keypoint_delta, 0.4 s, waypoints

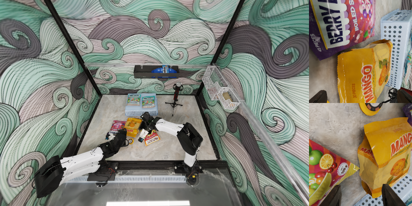R -93 805 379, -50 85 16, -81 -52 26, 49. L -237 820 348, 7 58 81, 14 -81 57, 82. Camera 894, 1 77 64, 100 -1 0

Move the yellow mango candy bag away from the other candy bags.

R500500500496497501503502499 L510499501527502493529496499
